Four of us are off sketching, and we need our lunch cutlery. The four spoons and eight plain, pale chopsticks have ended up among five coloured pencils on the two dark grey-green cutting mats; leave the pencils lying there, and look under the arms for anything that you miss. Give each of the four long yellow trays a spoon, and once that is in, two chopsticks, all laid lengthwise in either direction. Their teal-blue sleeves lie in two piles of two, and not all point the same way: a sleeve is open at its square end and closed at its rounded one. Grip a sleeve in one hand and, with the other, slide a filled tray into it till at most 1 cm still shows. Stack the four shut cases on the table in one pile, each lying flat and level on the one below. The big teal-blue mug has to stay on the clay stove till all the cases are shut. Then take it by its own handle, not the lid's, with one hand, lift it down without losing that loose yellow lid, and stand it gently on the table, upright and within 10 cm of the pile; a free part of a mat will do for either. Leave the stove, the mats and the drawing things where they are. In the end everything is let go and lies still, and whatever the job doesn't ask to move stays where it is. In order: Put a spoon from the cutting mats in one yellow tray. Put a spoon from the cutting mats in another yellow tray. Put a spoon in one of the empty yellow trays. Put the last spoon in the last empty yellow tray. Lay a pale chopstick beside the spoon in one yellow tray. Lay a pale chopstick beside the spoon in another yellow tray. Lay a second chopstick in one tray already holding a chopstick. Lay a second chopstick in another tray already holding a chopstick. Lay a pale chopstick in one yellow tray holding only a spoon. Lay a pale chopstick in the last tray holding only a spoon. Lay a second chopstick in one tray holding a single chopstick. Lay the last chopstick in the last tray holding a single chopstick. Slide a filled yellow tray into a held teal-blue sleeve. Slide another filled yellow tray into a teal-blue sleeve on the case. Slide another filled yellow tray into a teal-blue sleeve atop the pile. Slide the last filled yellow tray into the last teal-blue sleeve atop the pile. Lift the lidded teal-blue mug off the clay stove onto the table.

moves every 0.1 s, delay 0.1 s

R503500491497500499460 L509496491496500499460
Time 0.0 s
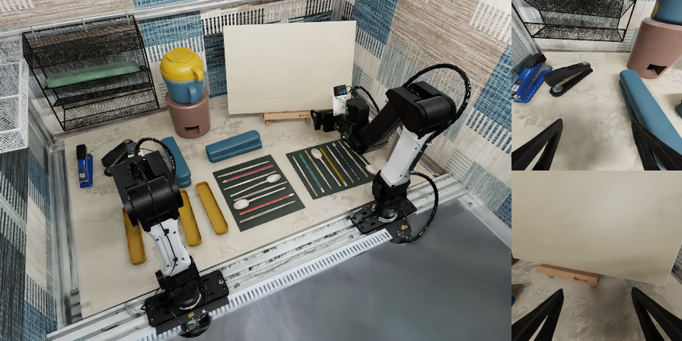C547 R563683491465524591594505535094 L419692427470542586594496535094

R506499483493500497460 L518491483492500497460
R509498475490500496460 L528487475488499496460
R510500471488500495467 L533489471485499494467
R511511470484500493476 L536500468480498492476
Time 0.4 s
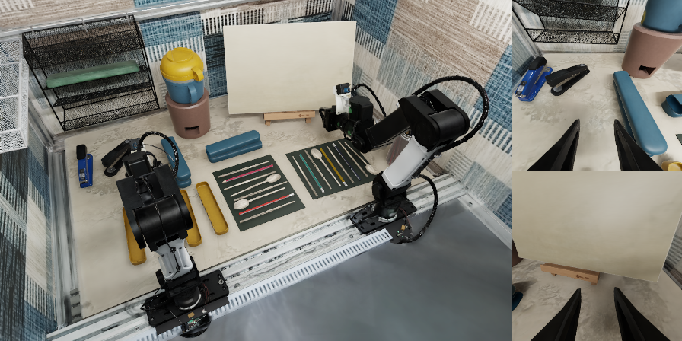C547 R565678486465525590594505535031 L426685423472545585594496533030

R510521468480499491492 L537507467476497491492
R508524475482499492500 L526508475480496493500
R506519475482499492500 L526506476481496494500
R505513474482499493500 L528505476480495494500
